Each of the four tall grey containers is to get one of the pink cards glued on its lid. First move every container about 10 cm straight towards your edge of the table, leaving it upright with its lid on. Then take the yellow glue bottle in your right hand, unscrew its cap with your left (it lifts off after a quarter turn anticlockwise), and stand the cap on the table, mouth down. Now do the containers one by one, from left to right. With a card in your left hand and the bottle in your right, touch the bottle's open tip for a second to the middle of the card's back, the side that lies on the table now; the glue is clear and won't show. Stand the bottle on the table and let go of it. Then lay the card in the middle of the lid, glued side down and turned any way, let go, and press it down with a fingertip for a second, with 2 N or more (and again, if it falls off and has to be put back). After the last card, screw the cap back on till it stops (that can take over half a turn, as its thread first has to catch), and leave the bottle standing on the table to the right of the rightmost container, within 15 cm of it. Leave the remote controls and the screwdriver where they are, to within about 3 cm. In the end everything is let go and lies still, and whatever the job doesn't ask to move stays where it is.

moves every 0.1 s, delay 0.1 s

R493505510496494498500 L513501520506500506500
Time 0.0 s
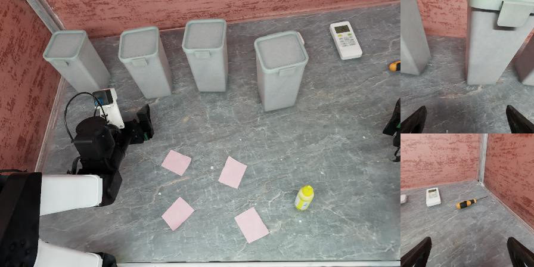C560 R593646338530515594595501469093 L432652356506535594600492496092

R487509521493489496500 L526502541511501512500
R472518540487477493500 L532511540511501510500
R460524555483467490500 L528506532513499506500
R448531559480456489500 L512492523513496502500
R441537554479449490500 L502486523512495500500
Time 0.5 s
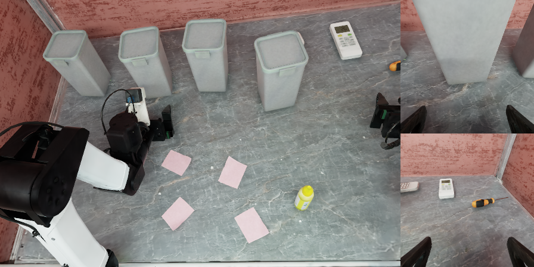C560 R583652353506528596600491496093 L443666363508536593600501491092

R436540543480443493500 L497480526512496499500
R432540533481439496500 L497482525510496499500
R431533519486435502500 L497489522507497499500
R432525508490433509500 L496491520506497500500
R440511495496434518500 L496491516505498500500
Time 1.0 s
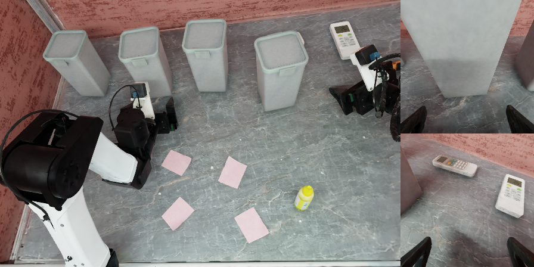C560 R560663372446544572577491563093 L444664370506530595600501494092

R447499486499436526500 L496491512505498500500
R458486478502445532500 L496490509505498500500
R468477476503454536500 L496490508505498500500
R476481474500468528500 L496490508505498500500
R481487478498479520500 L496490508505498500500
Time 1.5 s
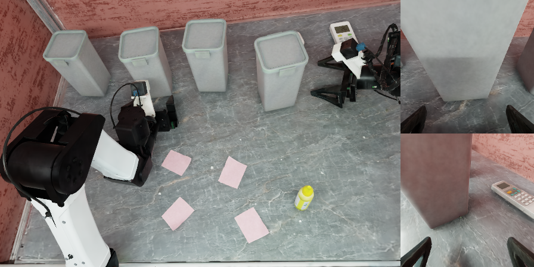C560 R546662373405520525526501597093 L444664371505530595600501494092

R483493482497487512500 L497491507504498500500
R483497488497490508500 L498493505
R482501491497492506500 L499496503
R483503493496493505500
R488503493496495505500
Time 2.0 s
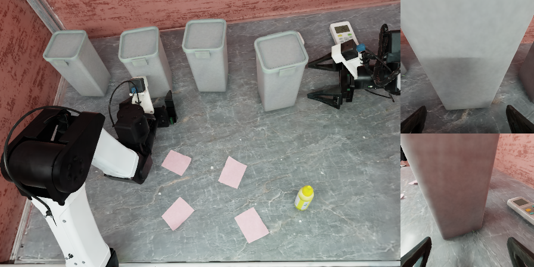C560 R541660370402513516516501599093 L443661373503526597600502496092

R493502494496496504500
R496501495496497504500
R497501494495497504500
R497501494495497504500
R497501494495497504500
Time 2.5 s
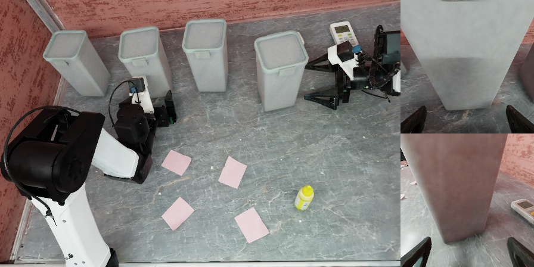C560 R540660370402512515515500599093 L443661373503526597600502496092

R497502495495497503500
R497501496496498502500
R498500498
R499499498
hold
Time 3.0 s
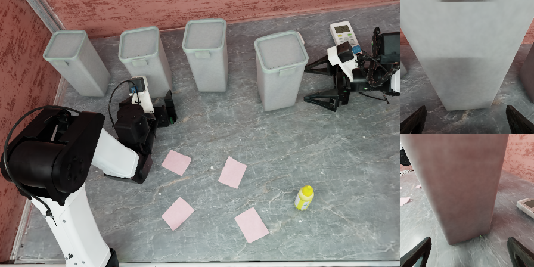C560 R540661369401510512513506599093 L443661373503526597600502496092

hold
hold
hold
R497499502502499500500 L500502503
R494500502 L500503506
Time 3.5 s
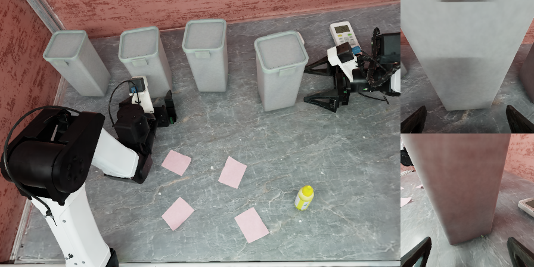C560 R540661369401510512513506599093 L443661373503526597600502496092

R490501502502498500500 L500504510500500500500
R487504501501497500500 L500506512
R486505502500497500500 L501506513500500500500
R486504502501497500500 L501505513501500499500
R487503501 L502505513
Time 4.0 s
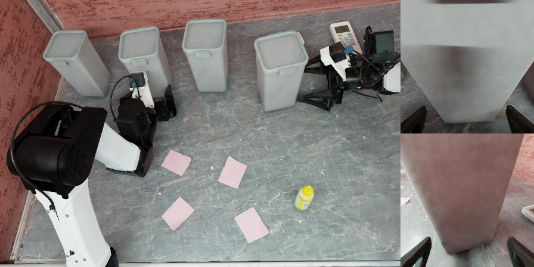C560 R535661369401510508509503600093 L443662378502524597600501497092

R487502501501497500500 L502503512
R487502502501497500500 L501501508
R486502502501497500500 L501502503
R487503500500497500500 L500505500
R487503500501497500500 L501506499
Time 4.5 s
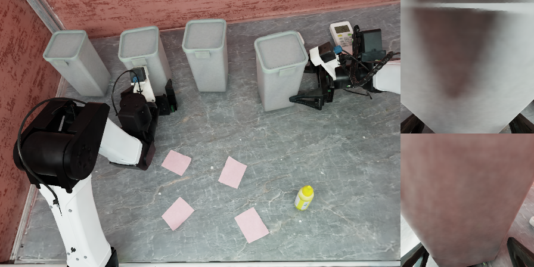C560 R529661370401510504504501600093 L443661382502522598600501498092

R492503501 L501506499499501500476
R496503500 L501505499499501500476
R500503500 L501504499500500500484
R501503501 L501504499499500500484
R501503501499500500476 L501499496499500500484
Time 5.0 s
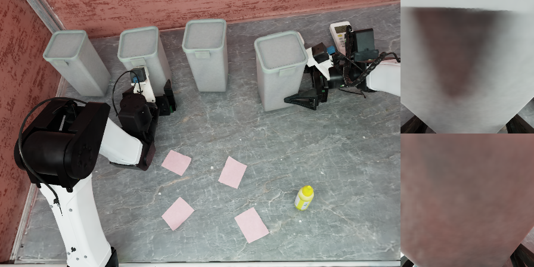C560 R527661370400509502502499600093 L443661382502522598600501498085

R501503500499500500476 L501494492
R501503500499501500481 L501494478
R501503500499501500482 L500493463
R501498496499501500482 L501494451
R501493492 L502493448
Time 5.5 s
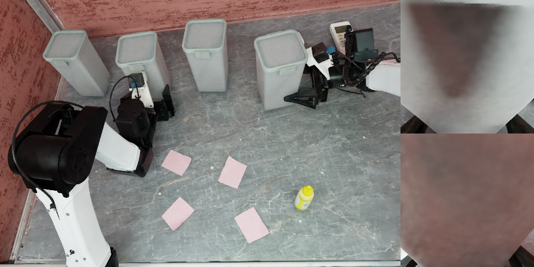C560 R527661370400508502502499600088 L442661373502524597600501498085

R501493478 L503494449
R501492467 L501495451
R500492457499502497490 L500498465
R500493455500502497490 L499500477
R499494456501502497490 L499499488
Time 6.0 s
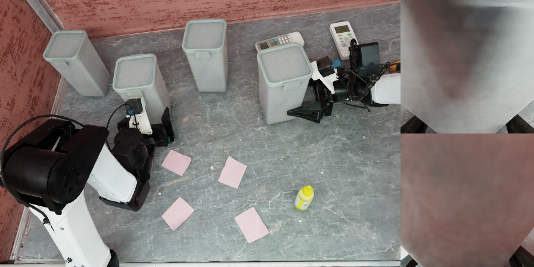C560 R528660355400507501501502600088 L443661358503524597600501497085

R498495458502502497490 L499499492
R497497472502502497490 L500499494
R497500485502502498490 L500499494
R498499497502502498490 L500499494
R498498499500503498490 L500499494
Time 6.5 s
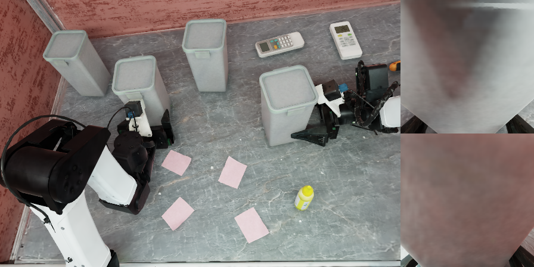C560 R527661344400507501501500600088 L442661357502523597600501497085

R498498500500502497490 L500499495
R498498500500502497490 L500499497
R498498500500502497490
R498498500499502497490
R499498500499502497490
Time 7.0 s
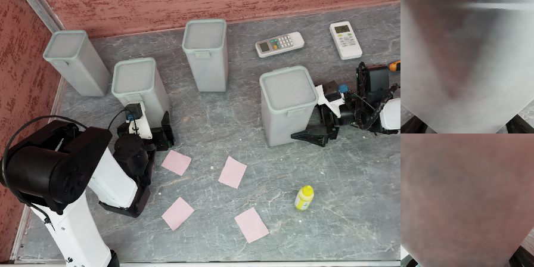C560 R527661344400507501501499600088 L442661356502523597600501498085

hold
hold
hold
hold
hold
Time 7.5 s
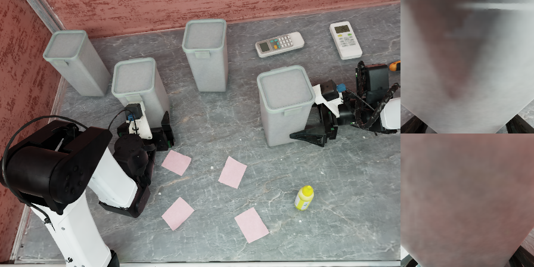C560 R527660344400510502502501600088 L442661356502523597600501498085

hold
R501499500501500500514 L500500500500500500514
R500499500501500500506 L500499500500500500508
R500500500501500500505 L500500500500500500507
R500498501
